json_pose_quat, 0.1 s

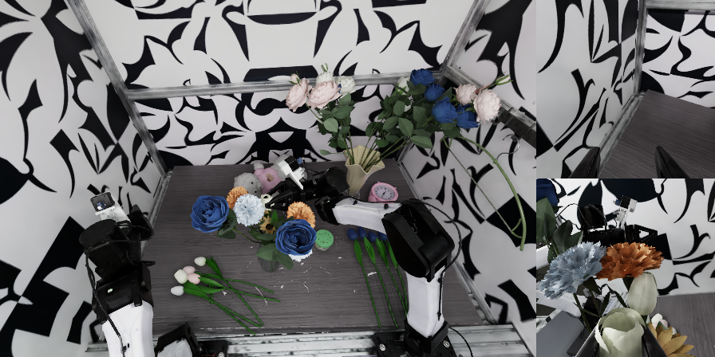R 309 72 303, -31 94 10, 88 33 -33, 25. L 278 437 326, 88 41 -23, 43 -90 0, 41. Camera -75 68 824, 67 0 -74, -4 -100 -3
{"right": {"position": [0.309, 0.072, 0.303], "rotation": [0.667, -0.478, -0.469, -0.325], "gripper": 0.025}, "left": {"position": [0.278, 0.437, 0.326], "rotation": [0.134, -0.764, -0.172, -0.608], "gripper": 0.041}}

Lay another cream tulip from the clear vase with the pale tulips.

{"right": {"position": [0.310, 0.072, 0.312], "rotation": [0.667, -0.480, -0.472, -0.320], "gripper": 0.022}, "left": {"position": [0.279, 0.436, 0.325], "rotation": [0.134, -0.764, -0.172, -0.607], "gripper": 0.040}}
